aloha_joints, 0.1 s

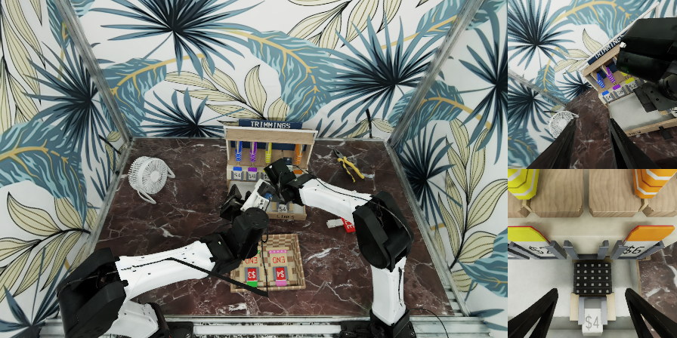R joints 36 117 84 -29 22 35, 429 -68 62, 56 -3 -83, -6 -100 -1, 88. L joints -58 80 47 16 -61 22, 316 76 233, 98 6 -19, -7 -79 -60, 43. Camera -115 58 879, 62 -2 -78, -1 -100 2
[-1.020, 1.404, 0.812, 0.279, -1.072, 0.389, 0.49, 0.622, 2.041, 1.471, -0.514, 0.376, 0.603, 0.99]

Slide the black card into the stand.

[-1.020, 1.404, 0.812, 0.279, -1.072, 0.389, 0.49, 0.611, 2.073, 1.473, -0.462, 0.372, 0.583, 0.99]
